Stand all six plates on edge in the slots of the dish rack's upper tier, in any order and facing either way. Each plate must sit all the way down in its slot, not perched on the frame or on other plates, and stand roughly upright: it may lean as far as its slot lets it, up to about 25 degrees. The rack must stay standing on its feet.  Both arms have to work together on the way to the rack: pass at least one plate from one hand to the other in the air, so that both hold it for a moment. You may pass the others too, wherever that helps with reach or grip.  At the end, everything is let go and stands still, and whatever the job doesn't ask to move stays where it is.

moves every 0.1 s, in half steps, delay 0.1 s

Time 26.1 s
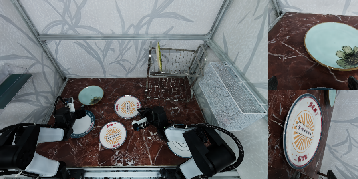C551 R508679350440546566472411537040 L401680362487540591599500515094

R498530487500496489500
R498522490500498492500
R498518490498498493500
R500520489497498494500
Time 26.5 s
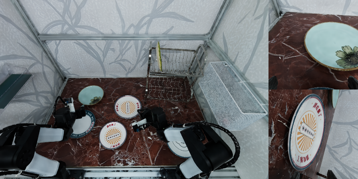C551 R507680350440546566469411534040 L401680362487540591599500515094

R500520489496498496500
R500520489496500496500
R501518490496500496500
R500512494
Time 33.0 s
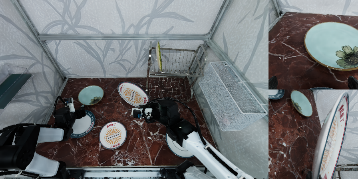C551 R509636336436542564522430568006 L401680362487540591599500515094

R533362468504514545495
R533368468502514544495
R539380471499516544495
R553372468497522547495
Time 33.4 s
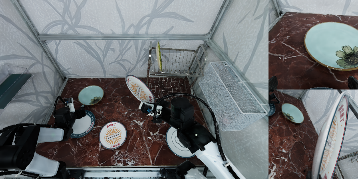C551 R516622331436535569542441569006 L401680362487540591599500515094

R560358469501524551495
R562352471504526554495
R559360476504526554495
R556372479502524552495
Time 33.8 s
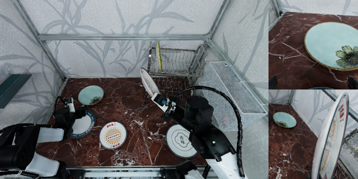C551 R526608329443527577564457563006 L401680362487540591599500515094

R556380485502524549495
R556384485502524549495
R552384486505522549495
R546384489505520549495
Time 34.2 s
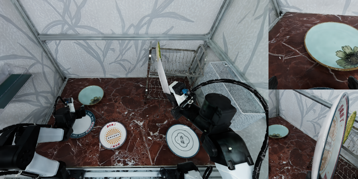C551 R537597329452522585582478552006 L401680362487540591599500515094

R538388495506518548495
R531390497505518547495
R515410493509510534495
R507430490513504521495
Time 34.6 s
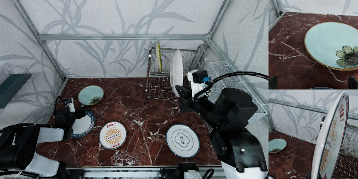C551 R543587330458518589591500542006 L401680362487540591599500515094

R503446486516502510495
R501450487518500504495
R501444487523500502495
R503440489525500500495
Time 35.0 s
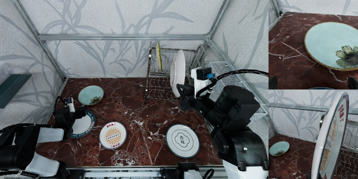C551 R543588330459519589591506541006 L401680362487540591599500515094

R500442489525500500495
R500446489524498498495
R498454493521498498495
R499468499516498498495
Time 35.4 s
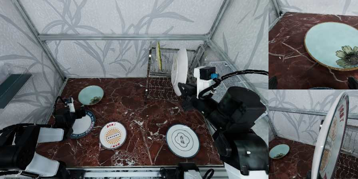C551 R543583328459513590591503541006 L401680362487540591599500515094

R499484504508500500495
R500498506
R501504504
R503508506
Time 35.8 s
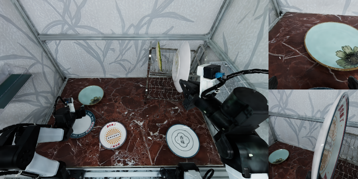C551 R543580328458508590591501542006 L401680362487540591599500515094

R501510504
R501510504
R501510504
R501510504
R500510503
R500510503
R500510503
R500510503
R500508503
R500506503
R499504501
hold
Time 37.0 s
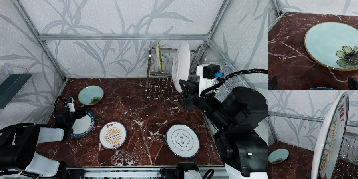C551 R543580329458509590591501542006 L401680362487540591599500515094

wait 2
R506504528
R511506558497500500495
R513504579
R514500595499498501495
R510490590
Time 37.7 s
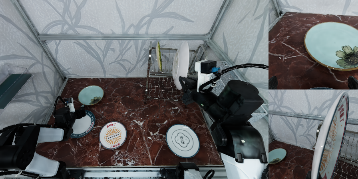C551 R546585340460515591592504540006 L401680362487540591599500515094

R508476578507496501495
R505450566516494501495
R505442569517494500495
R507452573514496500495
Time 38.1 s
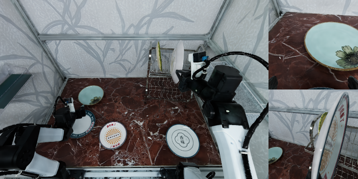C551 R548588355460518590592507540006 L401680362487540591599500515094

R504460576511496500495
R501466576507496501495
R500466575507496501495
R498472576504496501495
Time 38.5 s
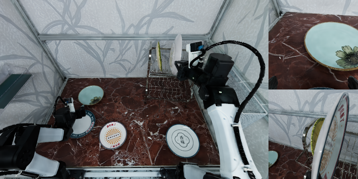C551 R549589369460520589592508540006 L401680362487540591599500515094

R497474572504496501495
R497472567504496501495
R498472542507498501495
R496478530506498503495
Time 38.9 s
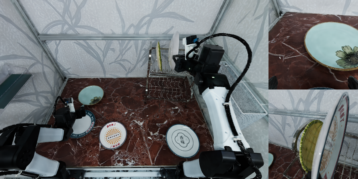C551 R551592382460523589592509539006 L401680362487540591599500515094

R496480521506498503495
R498478523506498503495
R498478523506498503495
R499476518507498501495
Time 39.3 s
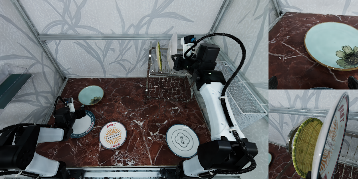C551 R551595387460526588591511539006 L401680362487540591599500515094

R497472514507498501495
R496470510509498503495
R496470510509498503495
R496470510509498503495
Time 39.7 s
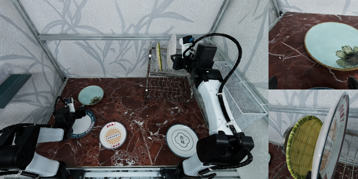C551 R551597389460527587591512539006 L401680362487540591599500515094

R497470511509498503495
R496466507510498501495
R496460501510498501495
R496460501510498501495
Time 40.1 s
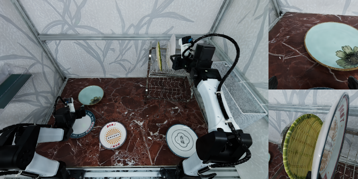C551 R551599390459528587591512539006 L401680362487540591599500515094

R497460500510498501495
R496464499510498501495
R494466497510498501495
R494468497509498503495
